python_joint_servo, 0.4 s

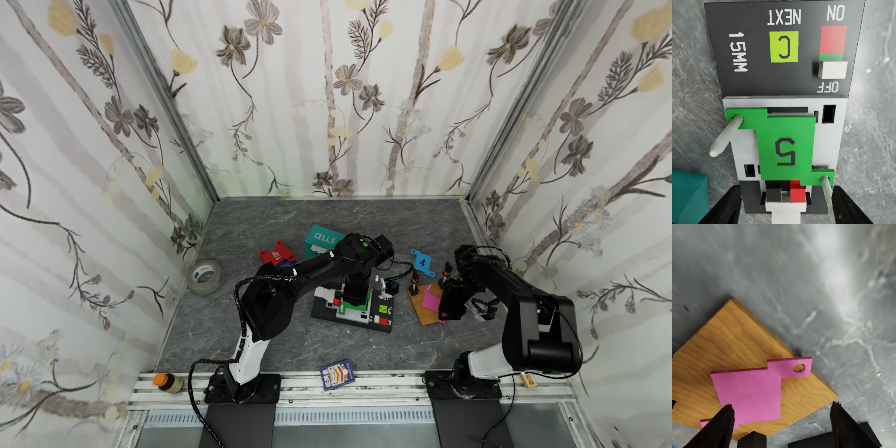R joints -6 84 47 -57 -9 111, 211 -303 54, -6 15 -99, -88 46 13, 67. L joints -53 117 101 -73 2 48, 237 -18 114, 0 -2 -100, -98 22 0, 65. Camera -130 52 908, 63 -1 -78, -2 -100 0
right.servo_j([-0.105, 1.466, 0.821, -0.991, -0.149, 1.938])
right.gripper.move(0.067)
left.servo_j([-0.929, 2.050, 1.768, -1.267, 0.035, 0.843])
left.gripper.move(0.065)

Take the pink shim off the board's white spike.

right.servo_j([-0.098, 1.432, 0.819, -0.885, -0.190, 1.955])
right.gripper.move(0.068)
left.servo_j([-0.928, 2.055, 1.766, -1.263, 0.034, 0.842])
left.gripper.move(0.064)
